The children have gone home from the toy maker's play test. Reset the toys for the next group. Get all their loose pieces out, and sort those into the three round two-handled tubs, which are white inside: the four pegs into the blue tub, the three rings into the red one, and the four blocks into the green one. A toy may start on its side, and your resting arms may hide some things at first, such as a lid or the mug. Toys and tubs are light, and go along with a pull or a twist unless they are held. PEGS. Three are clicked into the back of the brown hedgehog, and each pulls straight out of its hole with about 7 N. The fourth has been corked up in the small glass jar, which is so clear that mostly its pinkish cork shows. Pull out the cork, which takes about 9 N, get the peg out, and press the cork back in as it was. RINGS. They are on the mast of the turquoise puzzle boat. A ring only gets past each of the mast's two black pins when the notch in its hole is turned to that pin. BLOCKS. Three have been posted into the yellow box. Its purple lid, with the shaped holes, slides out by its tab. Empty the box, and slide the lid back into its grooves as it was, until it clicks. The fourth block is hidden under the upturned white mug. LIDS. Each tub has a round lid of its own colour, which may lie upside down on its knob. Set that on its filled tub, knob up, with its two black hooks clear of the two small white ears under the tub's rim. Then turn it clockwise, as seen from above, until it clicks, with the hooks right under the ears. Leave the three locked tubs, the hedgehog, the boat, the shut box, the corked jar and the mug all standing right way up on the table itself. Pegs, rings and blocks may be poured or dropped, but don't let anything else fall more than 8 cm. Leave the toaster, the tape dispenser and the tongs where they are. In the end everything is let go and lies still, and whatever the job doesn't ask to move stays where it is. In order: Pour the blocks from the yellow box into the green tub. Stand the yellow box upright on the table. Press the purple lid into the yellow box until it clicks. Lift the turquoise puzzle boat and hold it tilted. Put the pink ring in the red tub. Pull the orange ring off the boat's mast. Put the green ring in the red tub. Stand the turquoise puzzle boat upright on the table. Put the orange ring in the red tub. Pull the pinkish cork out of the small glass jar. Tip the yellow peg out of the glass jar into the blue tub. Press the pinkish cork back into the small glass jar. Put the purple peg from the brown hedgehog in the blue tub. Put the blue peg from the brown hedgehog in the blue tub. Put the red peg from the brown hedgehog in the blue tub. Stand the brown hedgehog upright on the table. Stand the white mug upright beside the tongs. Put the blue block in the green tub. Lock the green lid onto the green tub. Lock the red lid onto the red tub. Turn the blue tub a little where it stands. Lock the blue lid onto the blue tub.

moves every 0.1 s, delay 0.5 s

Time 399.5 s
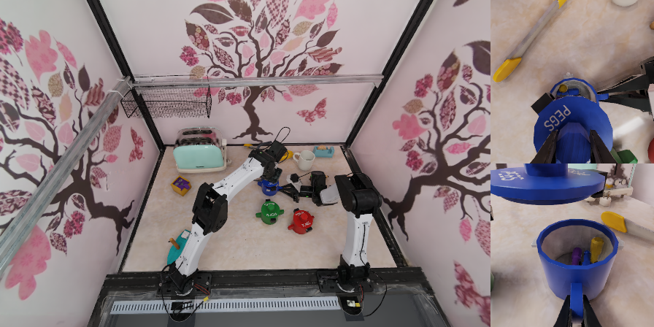C550 R546712386407529523525501597010 L532690387523588542590497456028

L500525506
L500521506
L499520505
L499521505498499502490
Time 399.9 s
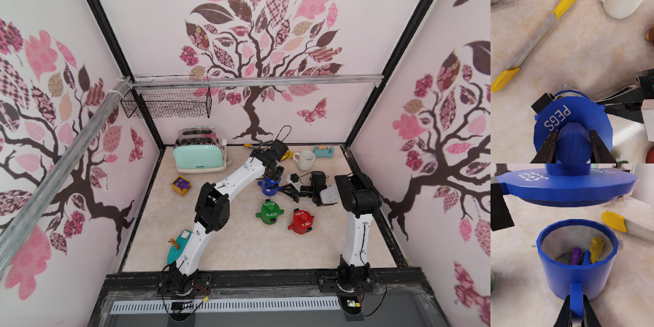C550 R546712386407529523525501597010 L534692390525586544590497456028

L498521504498499502490
L498520504498499502490
L497516503498499502490
L498507502
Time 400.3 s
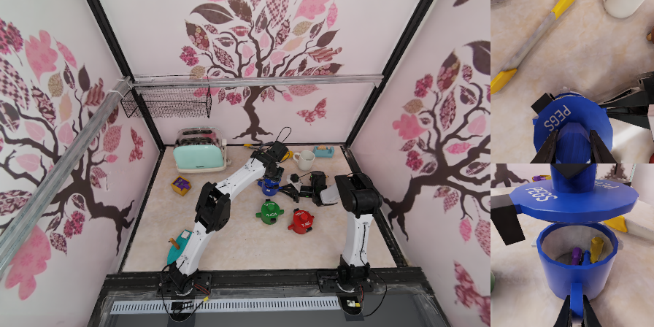C550 R546712386407529523525501597010 L535693390525586545590496456028

L499500502
L500496501
L500497500
L500497500
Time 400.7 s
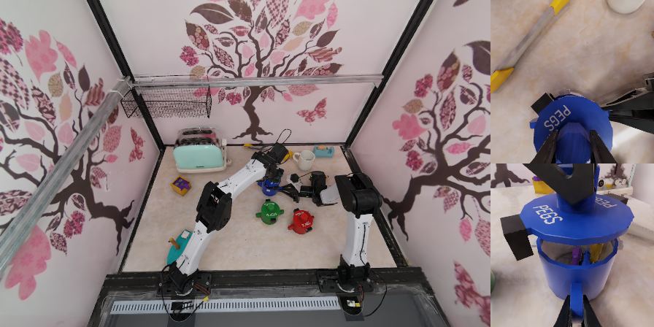C550 R546712386407529523525501597010 L535698391524587543590497457028

L500497500
L500497500
L500497500
L500497500
L500497500
L500497500
L500501500
L500506500
L500510499
L499513499
L500511499
L501508499
L498508497500501500490
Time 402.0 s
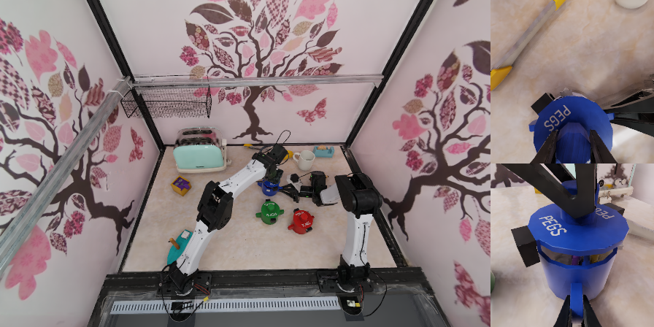C550 R546712386407529523525501597010 L534699392523587543590497457028

L495511495499501501490
L496511496
L498510496
L502510497497501502490
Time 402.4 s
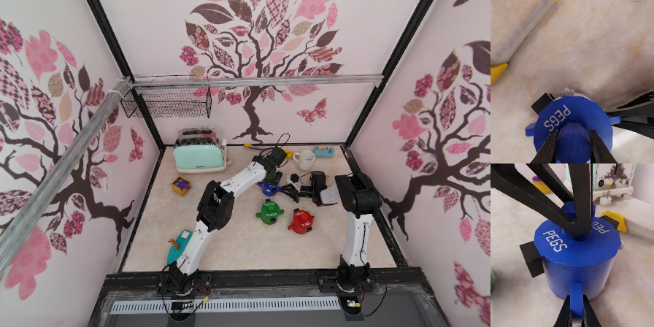C550 R546712386407529523525501597010 L534703392523587543590498457028

L506510499497501502490
L504510498497501502490
L503510498
L503511496498511501490
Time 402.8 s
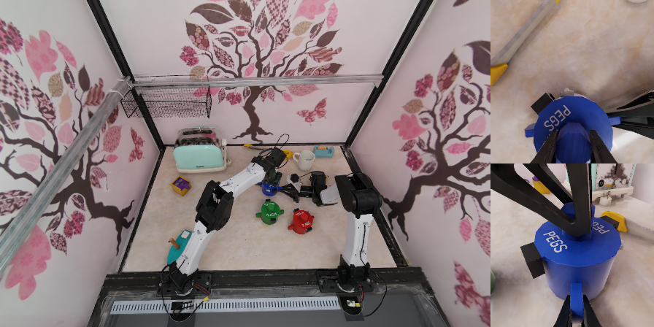C550 R546712386407529523525501597010 L534703392524587544590497457028

L504512493498522501490
L504512493499528501490
L504512493499532501490
L505511492499533502490
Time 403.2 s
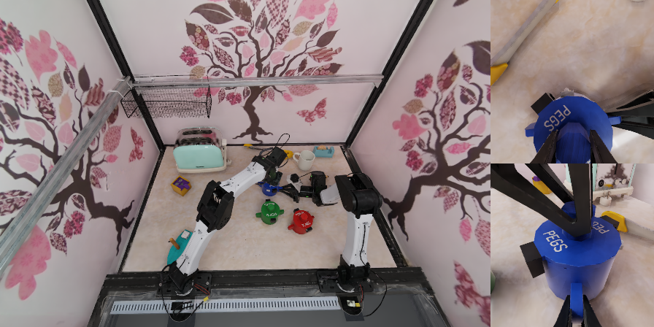C550 R546712386407529523525501597010 L534703392523587543590498457028

L504510492499533502490
L505508492499531501490
L505506493500530501490
L505504494500529501490
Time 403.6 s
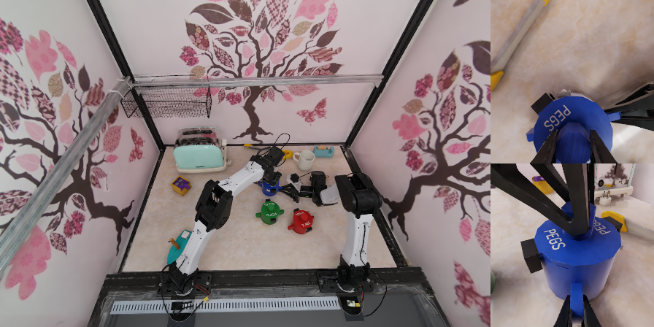C550 R546712386407530523525501597010 L534703392530587539582497443028

L505503494500528501490
L505503495499525501490
L503504495499521501490
L502504496499515500490
